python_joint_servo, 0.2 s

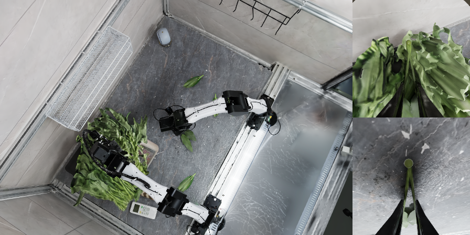R joints 42 133 106 -64 0 64, 328 -9 21, -2 -1 -100, -38 -92 2, 25. L joints -2 129 123 -48 7 18, 578 263 174, 57 -13 -81, -35 -93 -9, 26. Camera 235 199 1312, 11 -19 -98, -86 -50 0
right.servo_j([0.735, 2.326, 1.843, -1.112, 0.001, 1.123])
right.gripper.move(0.025)
left.servo_j([-0.035, 2.250, 2.143, -0.834, 0.116, 0.309])
left.gripper.move(0.026)

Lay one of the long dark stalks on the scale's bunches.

right.gripper.move(0.042)
left.servo_j([-0.035, 2.250, 2.143, -0.834, 0.113, 0.309])
left.gripper.move(0.044)
